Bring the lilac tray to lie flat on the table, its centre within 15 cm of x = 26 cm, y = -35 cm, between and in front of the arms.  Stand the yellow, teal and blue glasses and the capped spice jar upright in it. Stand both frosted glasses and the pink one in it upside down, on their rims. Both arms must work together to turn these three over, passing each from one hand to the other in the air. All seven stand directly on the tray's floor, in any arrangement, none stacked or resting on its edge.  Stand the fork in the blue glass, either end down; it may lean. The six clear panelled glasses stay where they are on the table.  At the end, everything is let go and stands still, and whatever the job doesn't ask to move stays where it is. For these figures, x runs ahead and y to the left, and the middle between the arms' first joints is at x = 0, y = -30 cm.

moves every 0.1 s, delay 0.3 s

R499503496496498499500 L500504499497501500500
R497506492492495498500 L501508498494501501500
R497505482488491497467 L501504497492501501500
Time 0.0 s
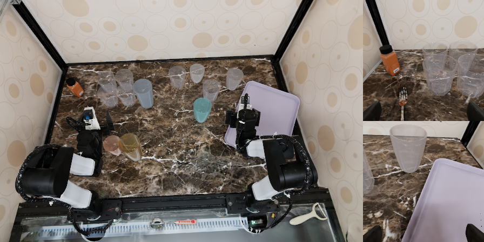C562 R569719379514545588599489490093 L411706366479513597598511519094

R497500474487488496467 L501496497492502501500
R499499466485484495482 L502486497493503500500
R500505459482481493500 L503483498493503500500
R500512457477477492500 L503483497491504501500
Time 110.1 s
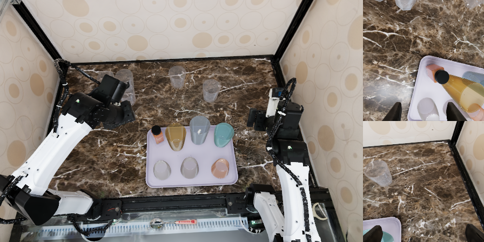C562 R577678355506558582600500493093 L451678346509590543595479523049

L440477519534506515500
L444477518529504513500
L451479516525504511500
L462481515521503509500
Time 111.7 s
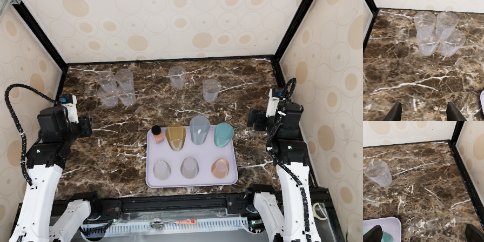C562 R577678355506558582600500493093 L412681348495562578600499507049

L497497502502498501500
L498499501
hold
hold
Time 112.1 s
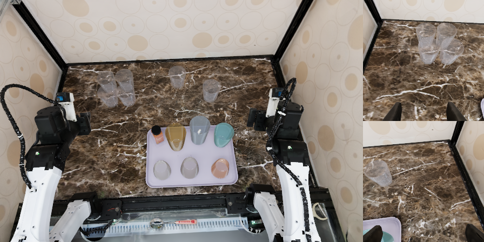C562 R577678355506558582600500493093 L411677349493557582600500508049

hold
hold
hold
hold
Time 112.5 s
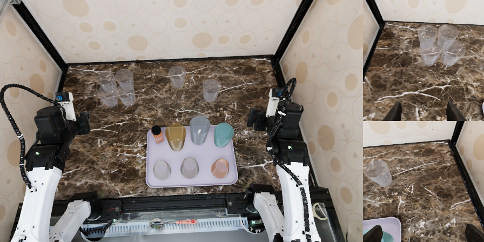C562 R577678355506558582600500493093 L411677349492556583600501509049

hold
hold
hold
hold
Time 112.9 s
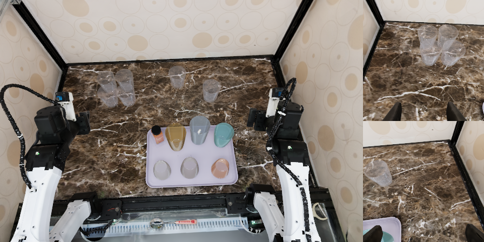C562 R577678355506558582600500493093 L411677349492556583600501509049

hold
hold
hold
hold
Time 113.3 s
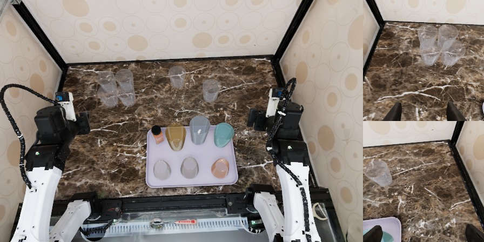C562 R577678355506558582600500493093 L411677349492556583600501509049

hold
hold
hold
hold
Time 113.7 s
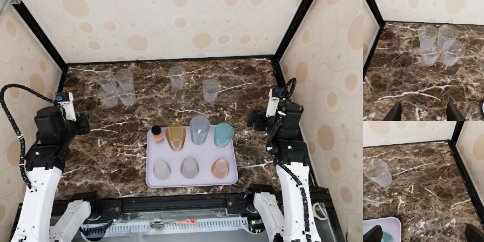C562 R577678355506558582600500493093 L411677349492556583600501509049

done
